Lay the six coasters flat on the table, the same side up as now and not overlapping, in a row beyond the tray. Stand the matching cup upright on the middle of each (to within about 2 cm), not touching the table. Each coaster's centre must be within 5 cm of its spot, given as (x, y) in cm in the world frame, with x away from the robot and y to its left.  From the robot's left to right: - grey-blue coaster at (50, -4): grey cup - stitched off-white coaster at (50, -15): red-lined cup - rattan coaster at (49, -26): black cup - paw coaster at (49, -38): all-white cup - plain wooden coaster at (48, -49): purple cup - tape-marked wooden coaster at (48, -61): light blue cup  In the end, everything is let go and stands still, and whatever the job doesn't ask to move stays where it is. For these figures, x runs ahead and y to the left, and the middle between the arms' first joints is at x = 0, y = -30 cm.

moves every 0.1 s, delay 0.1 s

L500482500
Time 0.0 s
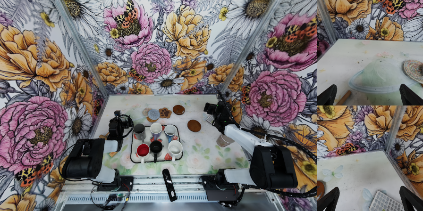C549 R602653381527534590596495474094 L435675368493525596600499508094

L500464500
L514448506496502500460
L527441514493504501460
L538471516486505501460
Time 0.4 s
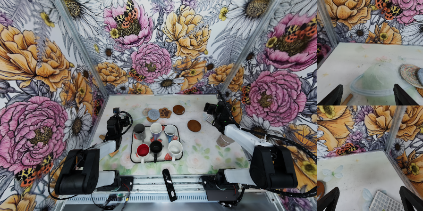C549 R602653381527534590596495474094 L438659370495523597600500505055

L540508511479505502475
L536533507475503502485
L524531505480501502500
L524521508484501502500
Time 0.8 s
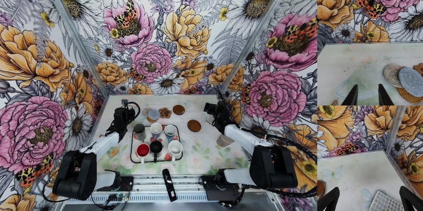C549 R602653381527534590596495474094 L452663374502542591600502497030

L527513511487501501500
L535511515487503501500
L528508511490502501500
L527510510489502501500
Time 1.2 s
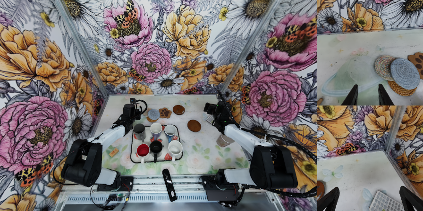C549 R602653381527534590596495474094 L462667378506554584600502491030

L528512511488501501500
L536513515486503501500
L529511510489502501500
L527512508488502501500
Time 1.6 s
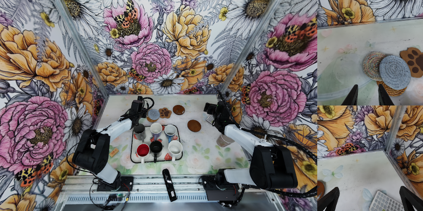C549 R602653381527534590596495474094 L473671382509563577599502486030

L528514508487502502500
L536515512485503502500
L530513507488503501500
L526515503488503501500
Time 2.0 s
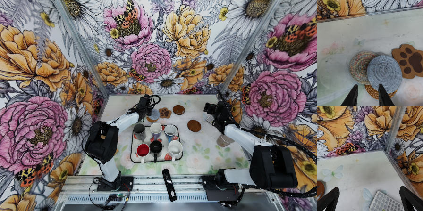C549 R602653381527534590596495474094 L483675387511572569598502483030

L522515501488502501500
L523513505489502501500
L523512503490503500500
L519510500491503500500
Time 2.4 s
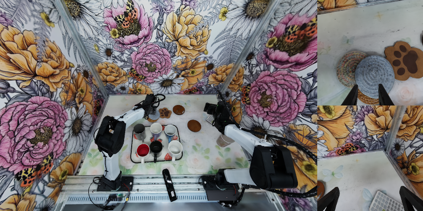C549 R602653381527534590596495474094 L489680389512578562598501480030

L514508499493502500500
L510508499495501500500
L507508498496500500500
L505509498
